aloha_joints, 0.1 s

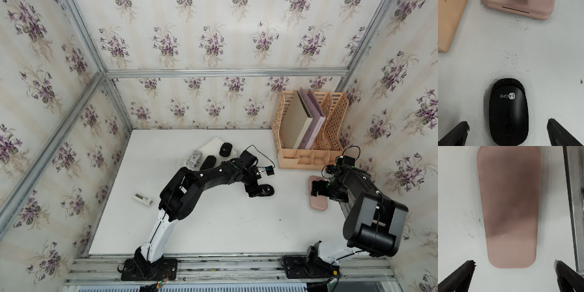R joints -25 90 56 -47 0 -9, 266 -423 71, 16 -6 -99, -27 -96 1, 89. L joints -47 130 95 -18 27 30, 326 -155 66, 4 -71 -71, -100 -6 1, 84. Camera -127 49 895, 64 -1 -77, -1 -100 0
[-0.816, 2.264, 1.651, -0.307, 0.471, 0.525, 0.94, -0.442, 1.562, 0.969, -0.819, 0.002, -0.158, 0.99]

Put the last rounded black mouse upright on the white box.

[-0.816, 2.264, 1.651, -0.307, 0.471, 0.526, 0.95, -0.438, 1.549, 0.957, -0.827, -0.016, -0.170, 1.00]
